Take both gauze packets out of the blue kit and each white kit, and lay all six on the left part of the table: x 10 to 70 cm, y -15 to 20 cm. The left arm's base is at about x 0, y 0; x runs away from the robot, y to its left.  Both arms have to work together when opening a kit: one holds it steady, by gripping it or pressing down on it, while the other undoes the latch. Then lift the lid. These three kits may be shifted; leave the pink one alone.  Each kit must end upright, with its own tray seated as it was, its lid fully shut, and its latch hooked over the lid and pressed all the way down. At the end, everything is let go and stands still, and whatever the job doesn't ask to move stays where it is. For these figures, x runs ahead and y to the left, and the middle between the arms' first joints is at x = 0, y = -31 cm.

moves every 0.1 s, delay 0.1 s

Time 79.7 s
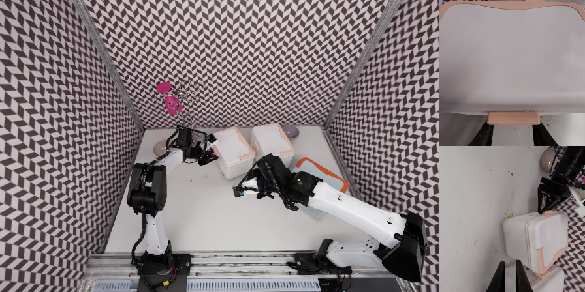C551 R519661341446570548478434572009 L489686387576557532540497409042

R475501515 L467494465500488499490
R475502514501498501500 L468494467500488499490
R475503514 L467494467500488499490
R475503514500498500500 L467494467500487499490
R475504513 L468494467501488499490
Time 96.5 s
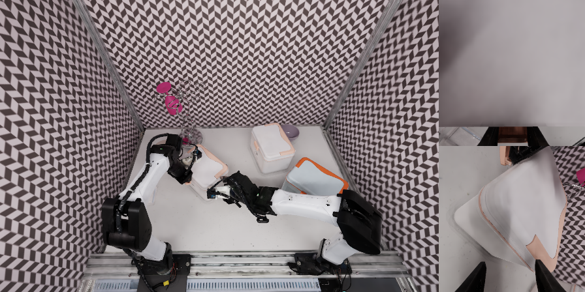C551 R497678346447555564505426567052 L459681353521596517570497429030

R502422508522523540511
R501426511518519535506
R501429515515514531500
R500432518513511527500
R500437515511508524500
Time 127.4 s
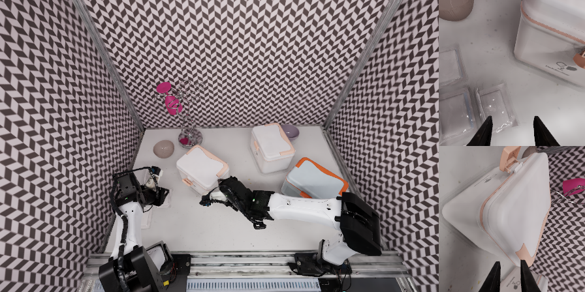C551 R495670346455553572488417554017 L434687343530573562594489468046

R488483526481491502495 L529489502523521490506
R480498528481484497500 L529488502523520490500
R482506517486485497500 L523489502518516492500
R483506512488483497500 L523489501519516492500
R483502511489482497500 L523488500520517491500
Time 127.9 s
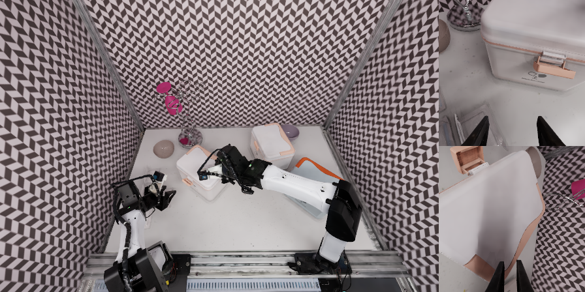C551 R492665360451567556482429568010 L442685343548554569585490449052

R482501509493486501500 L526490497522518490508
R489508503496491503500 L527488496523519489508
R500514493497495502500 L521489498518515492505
R501514490498497503500 L514490500513511494500
R498502495500499506500 L508491500508507496500
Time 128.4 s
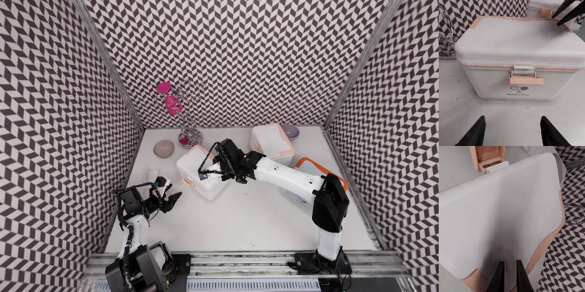C551 R489671362449574544469437571010 L448683343562535570575496435060

R500501495501499506500 L507496498504506496500
R501505493499499504500 L507500497501505496500
R503508492499500504500 L506501497501504496500
R503508492498500502500 L504501497500503497500
R503510490497500501500 L503501498
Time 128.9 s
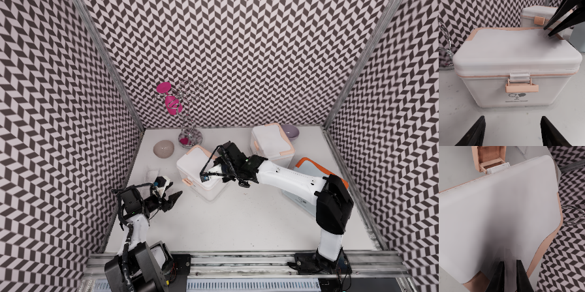C551 R489671362445570546472433569010 L450681343566530569572498431060

R504513489496500500500 L502501499
R505515488496500500500
R506518487495500500500
R507519486495500499500
R506518487494499498500
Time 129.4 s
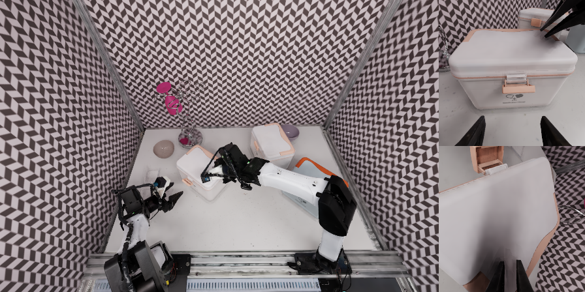C551 R489671361443567548474430567010 L450681342568529568571497430060

R506518487493500497500
R506518487493499497500
R506518487493499496500
R506518487493499496500
R505517488493500497500
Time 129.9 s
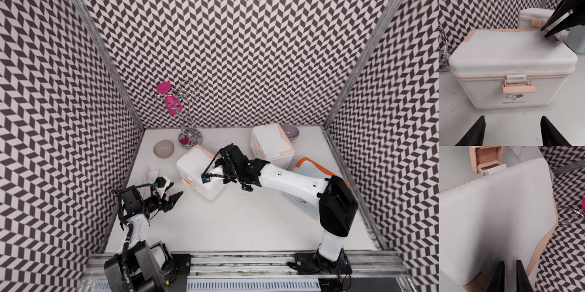C551 R490671361443566548475429566010 L450681342568529568571497430060

R505517488493500497500
R505517488493500497500
R505517488493499497500 L507503505500498500500
R505517488493499496500 L513505510
R505517488493499496500 L511503511500497501500
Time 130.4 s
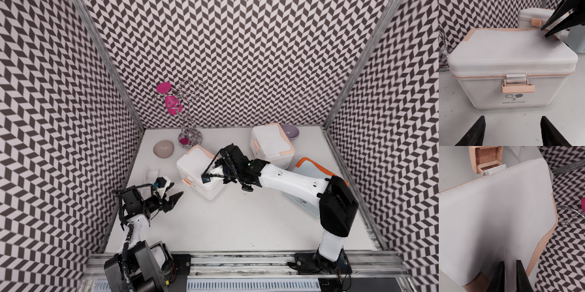C551 R490671361442566549475429566010 L452683342568529567571496430060

R505516488493499496500 L506498516502494501500
R505517488493499496500 L503497519503493502500
R505517488493499496500 L505500518503493501500
R505517488493499496500 L502498515502494501500
R505516488493499496500 L499496515503493501500
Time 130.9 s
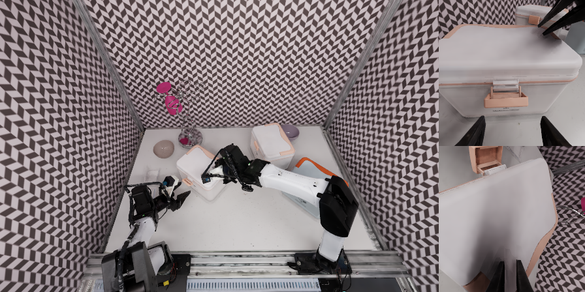C551 R490671361442566549475429566010 L458685345568530567571495430060

R505517488493499496500 L499495514503494501500
R505517488493499496500 L501498513503495501500
R505517488493500496500 L502499512502495501500
R505517488493499496500 L502498512503495501500
R505516488493499496500 L501497512503495501500
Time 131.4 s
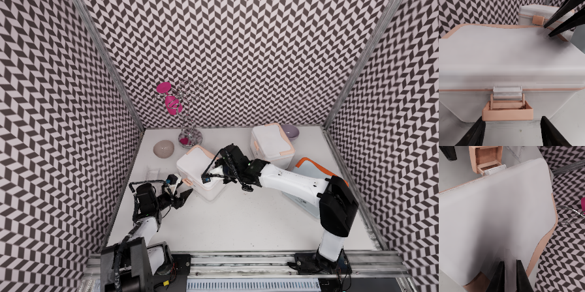C551 R490671361442566549475429566010 L460686348566529569573495432060

R505517488493499496500 L499496510503495501500
R505517488493499496500 L497496509503495501500
R505517488493499496500 L496495507503496501500
R505517488493499496500 L496495506502497501500
R505517488493499496500 L497496505502497501500
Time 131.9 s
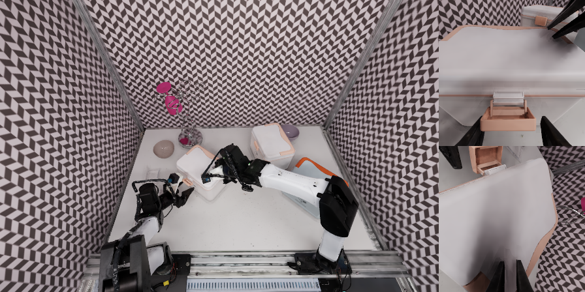C551 R490671361442566549475429566010 L461686349565529570574496433060

R505517488493499496500 L497496505502497501500
R505517488493499496500 L497496505502498501500
R505517488493499496500 L498496503
R505517488493499496500 L499497502
R505517488493499496500 L500497502
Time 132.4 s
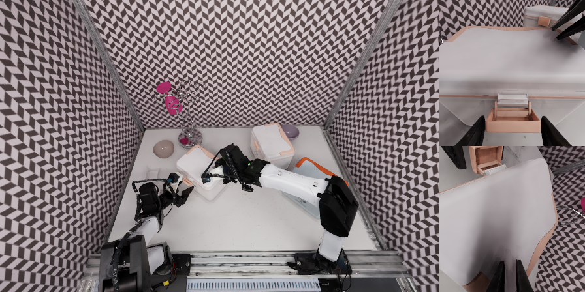C551 R490671361442566549475429566010 L460686350563529572576497435060

R505517488493499496500 L500497502
R505516488493499496500 L500498501
R505517488493499496500 L500498501
R505517488493499496500 L500498501
R505517488493499496500
R505517488493499496500
R505517488493499496500
R505517488493499496500
R505517488493499496500
R505517488493499496500
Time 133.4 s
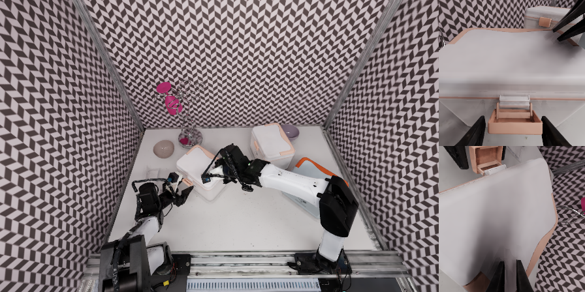C551 R490671361442566549475429566010 L460685350563529572576497435060

R505517488493500496500
R505517488493499496500
R505517488493499496500 L501500500500500500460
R505516488493499496500 L501500500500500500460
R505517488493499496500 L500500500500500500460
R505517488493500496500 L500500500500500500460
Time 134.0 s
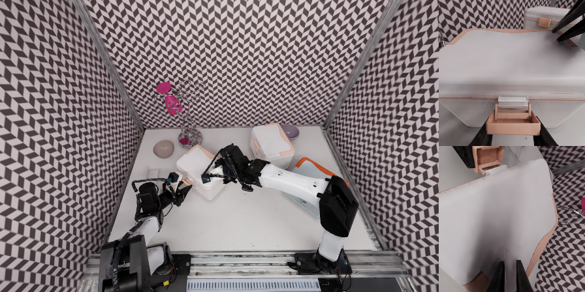C551 R490671361442566548475429566010 L460685350563529572576498435042

R505517488493500496500 L500500500500500500460
R506517488493500496500 L500500499494500505490
R505517488493500496500 L499499499487500511490
R505517488493500496500 L499498498482500515490
R505517488493500496500 L498499497479500517490
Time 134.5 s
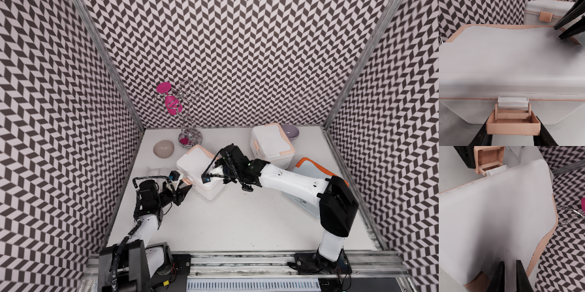C551 R490671361442566549475429566010 L460685351561537570576497435042

R505517489493499496500 L497500495478499518490
R505517488493499496500 L496500494478499519490
R505518488493499496500 L496500494478499519490
R505517488493499496500 L496500494478500519490
R505517489493499496500 L496500494479500518490
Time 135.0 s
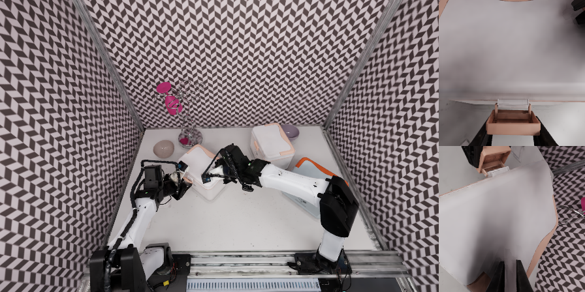C551 R490671361442566548475429566010 L460684351549567555576497435042

R505517489493500496500 L496500494479500518490
R505516490494500496500 L497500494479499518490
R505516490494500496500 L496500494478499518490
R505516490494500496500 L496501493478499518490
R505516490494500496500 L496501493479499518490
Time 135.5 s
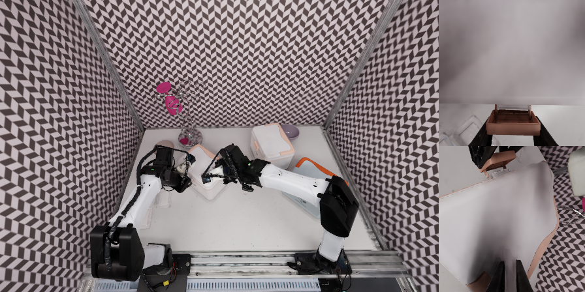C551 R490671361442566548475430567010 L459683351532589533576497435042

R505516490494500496500 L496502492479499518490
R505516490494500496500 L496502492480499517490
R505516490494500496500 L497504493483499515490
R505516490494500496500 L497505493486499512490
R505516490494500496500 L498508495492499507490
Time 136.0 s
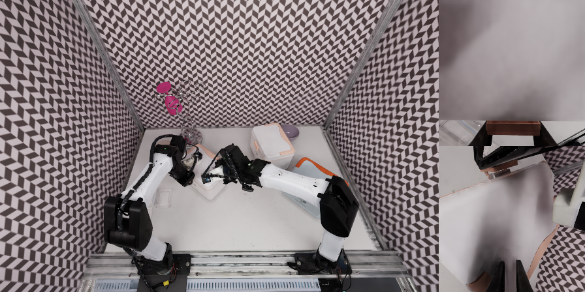C551 R490671361442566548475430567010 L459682351513599511576497435042

R505516490494500496500 L499511496496499503490
R505516490494500496500 L499510496
R505516490494500496500 L501511498502499498490
R505516490494500496500 L502512500506499494490
R505516490494500496500 L503511501512499490490
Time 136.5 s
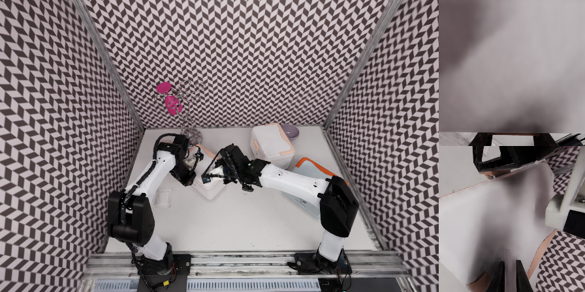C551 R490671361442566548475430567010 L460684351511599510576498435042

R504516490494500496500 L502507499514499487490
R504516491494500497500 L503507500516500485490
R504516491494500497500 L503506502518501484490
R504516491495500496500 L503505503519501483490
R504516492495500496500 L504504503520501483490
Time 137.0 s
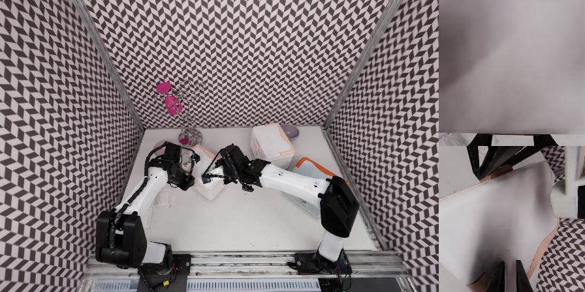C551 R490671361442566547475430567010 L461686352528591531577497436042

R504516492495500496500 L503504503513501488490
R504516492495500496500 L502503502507501493490
R504516492495500496500 L502503501503501497490
R504516492495500496500 L502503501502501497490
R504516492495500496500 L502504501502501497490
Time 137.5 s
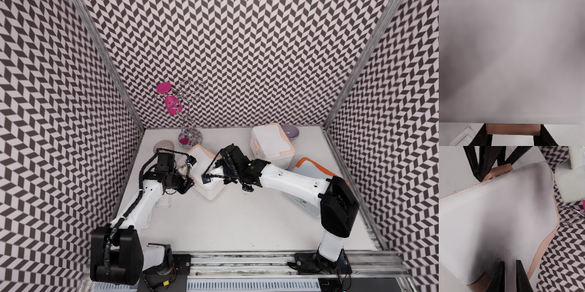C551 R490671360442566547475430567010 L462686352537583542577498436042

R504516492495500496500 L502504501502501498490
R504516492495500496500 L502503501502501498490
R504516492495500496500 L502503501
R504516492495500496500 L502503501
R504502498495501497500 L501502501
R504488503495501496500 L501501500500500499490
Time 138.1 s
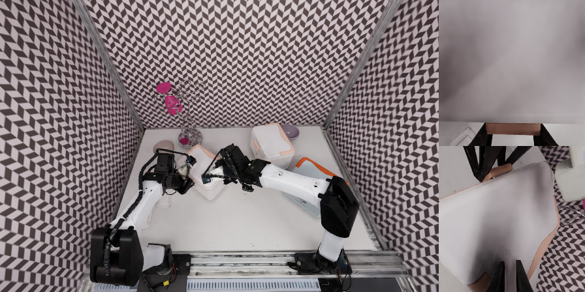C551 R490671360442567547475430567010 L462686352537582542577498436042

R503475508495502497500 L500500500500500500490
R512467515497505499500
R519457521501508503500
R518457522504508505500
R524457523506510507500 L507497499499501501490
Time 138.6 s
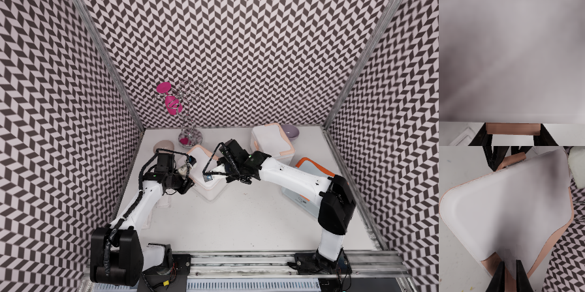C551 R495671360451578540468442575010 L462686352538582542577498436042

R529454521509512509500 L514495497498502501490
R536452521510514510500 L519492496497502502490
R527454520511512510500 L516492497497502502490
R528458522511512510500 L520493493498502501490
R530462523511513509500 L524494488
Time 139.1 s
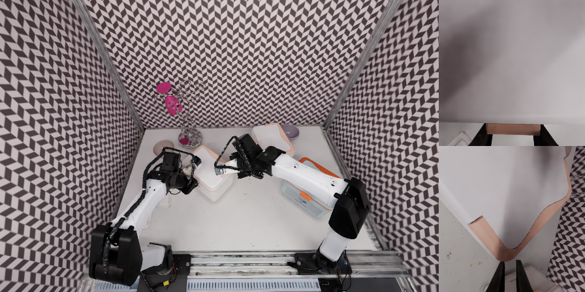C551 R508667362457579543476444579010 L466685351537584540575498434042

R539464523511515508500 L532495483499502500490
R528461523512513509500 L524494486
R528459523513512509500 L522495486
R531461522512513508500 L523497484500499500490
R539462523512514508500 L529497481
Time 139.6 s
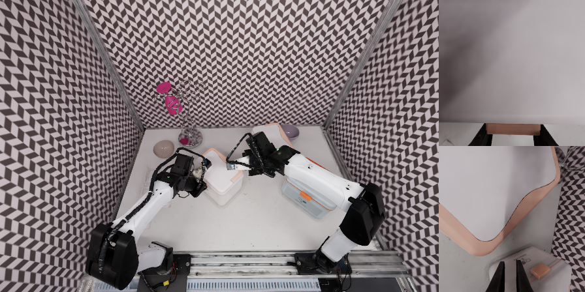C551 R521666364462579548485444581010 L477685347538585537572498431042

R529462522512512508500 L522497485
R530462521513512507500 L520497486500499499490
R532463521513513507500 L521497486501498499490
R540465521512514506500 L527497483501499499490
R531464521512512506500 L522497486
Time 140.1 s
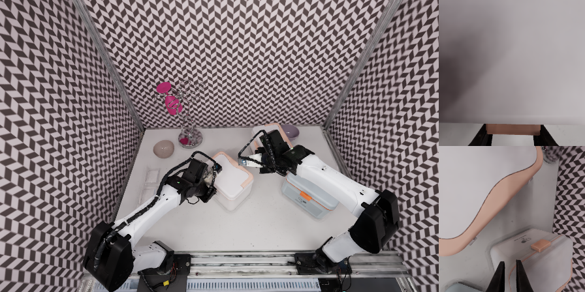C551 R535665366468579552495444582010 L488685341539585536570498429042

R532463521513512506500 L522497487
R534465520513512506500 L523497488501498500490
R542465521513514505500 L529497485501499500490
R532465520513512505500 L523497490
R531464520513511505500 L524495492
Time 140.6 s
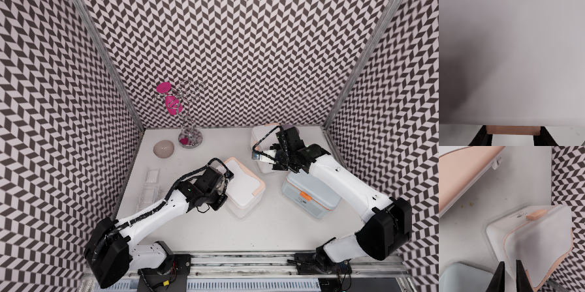C551 R550663369476579557507443582010 L498685333540585534567498426042

R534466519513511504500 L526493492501498499490
R542466520513513504500 L533492488502499499490
R533466518513510504500 L525493492
R531466518513509503500 L525492492502499498490
R533466518513509503500 L527493492502498498490
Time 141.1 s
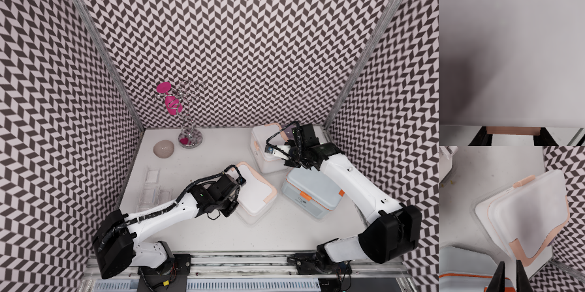C551 R564661372485579560518443580010 L508686327540585533565498424042

R541465519513511503500 L534492488502499498490
R533465518514509502500 L527492491
R517464515514505502500 L526493491501500499490
R504465514515501502500 L525492492
R500465514515500502500 L528492490501499499490
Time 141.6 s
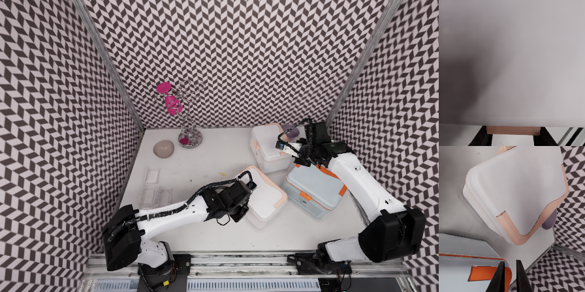C551 R575661373491580560527444578010 L518686323541585532564498423042

R500465514515500502500 L525492489
R500465514515500502500 L516493493
R500467515514500502500 L513494496502499498490
R500473515512500501500 L512494496503499497490
R499481513509500501500 L513495496503499497490
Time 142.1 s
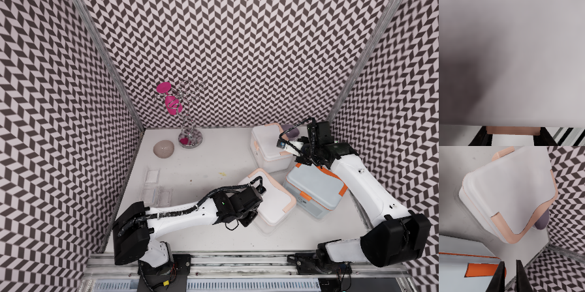C551 R575657374490575565527439575010 L525686319542585532563498422042

R499488509506501501500 L514495495503500497490
R500494505503501500500 L513496496503500497490
R500496502 L511496498503499497490
R501498501 L511498500503499496490
L510500503504499496490
